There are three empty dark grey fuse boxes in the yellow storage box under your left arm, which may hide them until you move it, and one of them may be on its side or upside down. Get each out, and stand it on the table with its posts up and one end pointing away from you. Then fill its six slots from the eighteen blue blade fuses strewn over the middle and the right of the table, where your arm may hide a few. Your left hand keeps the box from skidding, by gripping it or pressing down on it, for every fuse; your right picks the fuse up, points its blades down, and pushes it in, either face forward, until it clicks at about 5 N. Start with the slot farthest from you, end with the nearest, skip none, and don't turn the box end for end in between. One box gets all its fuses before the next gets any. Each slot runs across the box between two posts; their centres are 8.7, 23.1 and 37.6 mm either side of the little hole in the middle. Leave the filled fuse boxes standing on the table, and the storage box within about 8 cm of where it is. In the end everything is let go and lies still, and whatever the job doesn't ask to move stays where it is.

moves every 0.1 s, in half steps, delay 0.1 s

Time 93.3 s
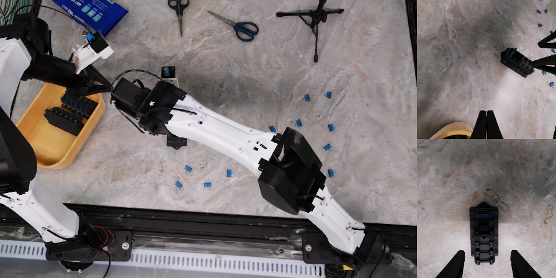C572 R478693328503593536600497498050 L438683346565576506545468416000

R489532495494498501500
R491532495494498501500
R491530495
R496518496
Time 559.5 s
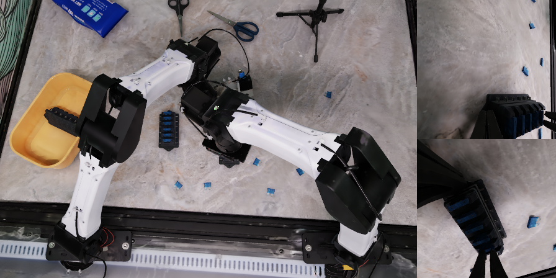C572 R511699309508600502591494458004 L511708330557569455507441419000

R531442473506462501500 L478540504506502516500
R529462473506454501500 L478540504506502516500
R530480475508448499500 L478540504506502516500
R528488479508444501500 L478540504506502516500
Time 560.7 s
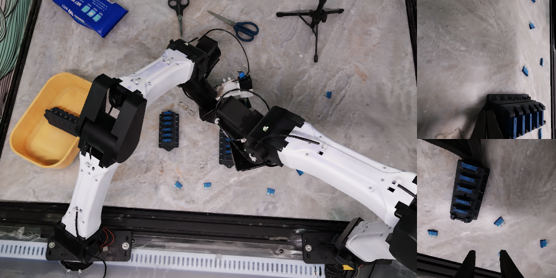C572 R523691304497599515596499527027 L511708330557569455507441419000

R504512502511440513507 L478540504506502516500
R502514502512440515500 L478540504506502516500
R496518504512440515500 L478540504506502516500
R494524503512438517500 L478540504506502516500
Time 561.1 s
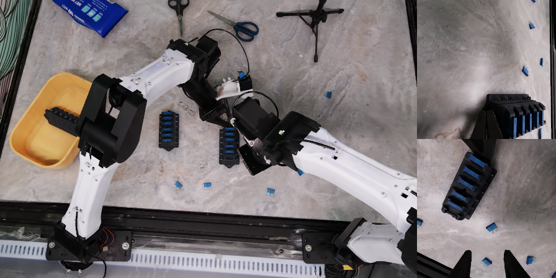C572 R527694305491598517586499552035 L511708330557569455507441419000

R490530503512438517500 L478540504506502516500
R488530503514442517500 L478540504506502516500
R482518504512454517500 L478540504506502516500
R478512502512460517500 L478540504506502516500
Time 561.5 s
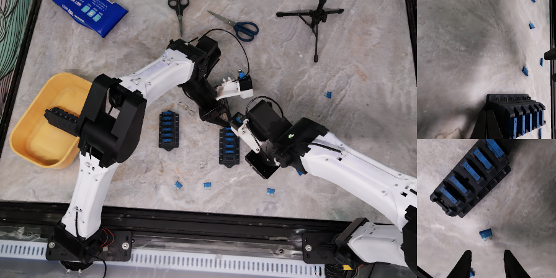C572 R529701305484597516569499572035 L511708330557569455507441419000

R478508502510466517500 L478540504506502516500
R482510500508472515500 L478540504506502516500
R486510497506476516500 L478540504506502516500
R486510497503478514500 L478540504506502516500
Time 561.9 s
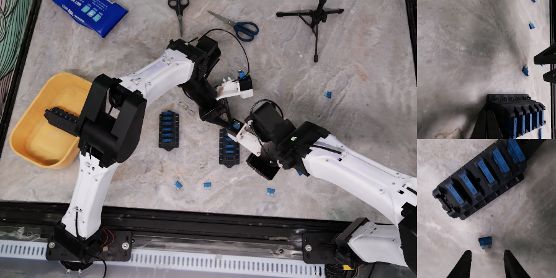C572 R528704306479596517558498582035 L511708330557569455507441419000

R485512495503478514500 L478540504506502516500
R485514495503480512500 L478540504506502516500
R487514493501484512500 L478540504506502516500
R489508493499490510500 L478540504506502516500
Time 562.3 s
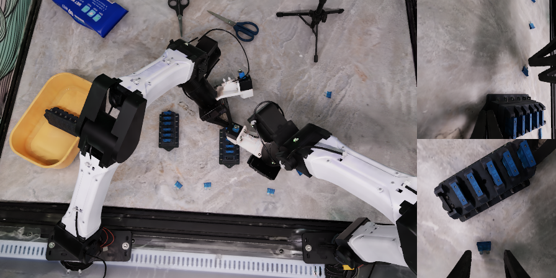C572 R528705307476595518550497586035 L511708330557569455507441419000

R489506491499492510500 L478540504506502516500
R489504491497494508500 L478540504506502516500
R489504489497496508500 L478540504506502516500
R491504489497498508500 L478540504506502516500
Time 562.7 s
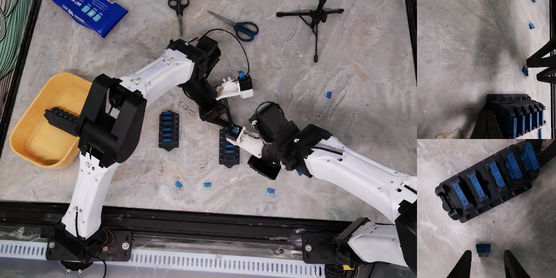C572 R528706307474595518548497588035 L511708330557569455507441419000

R493504491497498506500 L478540504506502516500
R493502495 L478540504506502516500
R494496499 L478540504506502516500
R496498500 L478540504506502516500
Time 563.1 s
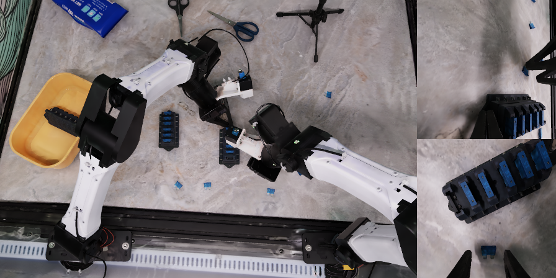C572 R527707306471595516547500588035 L511708330557569455507441419000

L478540504506502516500
L478540504506502516500
L478540504506502516500
L478540504506502516500
R502500500 L478540504506502516500
R500502502 L478540504506502516500
R500508502 L478540504506502516500
R500514504500498500500 L478540504506502516500
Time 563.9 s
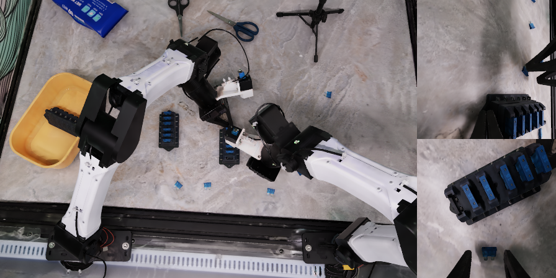C572 R526706306471594516547500588035 L511708330557569455507441419000

R500518502 L478540504506502516500
R500522502 L478540504506502516500
R502518502 L478540504506502516500
R500514502 L478542504506502516500
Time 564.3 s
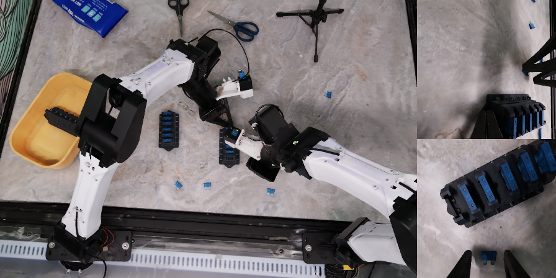C572 R526708306470594516547500588035 L511708330557569455507441419000

R500508502 L478540504506502516500
R502506502 L478540504506502516500
R502508500 L478540504506502516500
R502508500 L478540504506502516500
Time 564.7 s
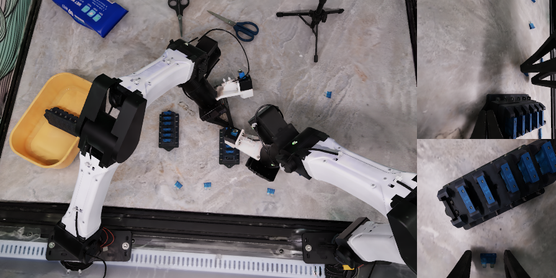C572 R526709307470594516547500589035 L511708330557569455507441419000

R502506498 L478540504506502516500
R502504498 L478540504506502516500
L478540504506502516500
L478540504506502516500
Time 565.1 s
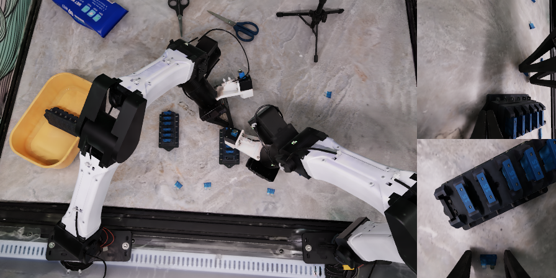C572 R526710306471594516546500589035 L511708330557569455507441419000

L478540504506502516500
R500500500500500500475 L478540504506502516500
R500500500500500500475 L478540504506502516500
R500500500500500500486 L478540504506502516500
R500500500500500500493 L478540504506502516500
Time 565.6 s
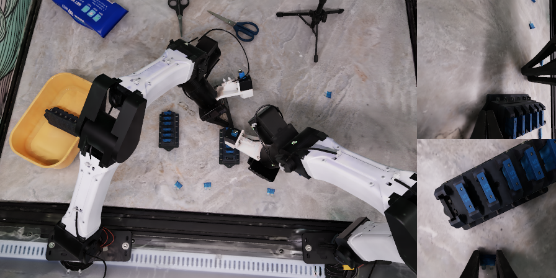C572 R526710306470594515546500589017 L511708330557569455507441419000

R502500500500500500494 L478540504506502516500
R500500500500500500494 L478540504506502516500
R500494500500504500490 L478540504506502516500
R500490500500510500490 L478540504506502516500
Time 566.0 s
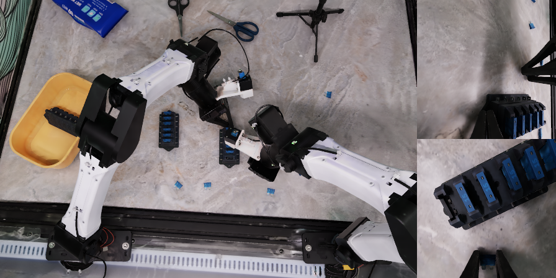C572 R526710306470594515546500589017 L511708330557569455507441419000

R502478498500524500504 L478540504506502516500
R502464498500538500500 L478540504506502516500
R504454498502550500500 L478540504506502516500
R502446496504556500490 L478540504506502516500
